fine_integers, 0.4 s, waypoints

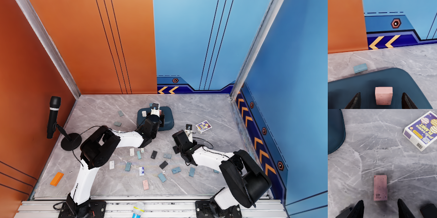R 321 -188 57, 69 -11 -71, -15 -99 0, 43. L 489 -29 118, 96 -18 -22, -18 -98 1, 51. Camera -126 -65 872, 65 0 -76, 0 -100 -1
32113,-18803,5669,28442,-2195,11633,4344,48865,-2920,11817,23584,-2115,18787,5117

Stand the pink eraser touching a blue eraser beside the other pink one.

32135,-18792,5695,28440,-2197,11639,4342,36538,-715,10496,27259,-781,12151,5142
